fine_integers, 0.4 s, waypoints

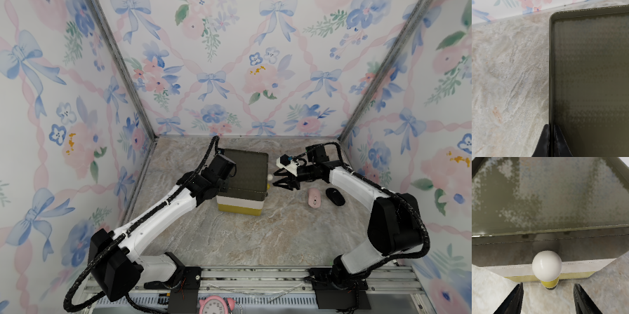R 337 -93 172, 13 84 -53, 98 -18 -4, 50. L 310 152 223, 69 -1 -72, -13 -99 -11, 5. Camera -112 85 859, 64 -1 -77, 0 -100 1
33655,-9270,17236,-17830,-14458,-9451,4992,30959,15173,22319,-28585,2539,-11459,461

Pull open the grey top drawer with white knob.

33411,-9097,17896,-17787,-14709,-9648,4976,30948,15117,22320,-28695,2581,-11362,0
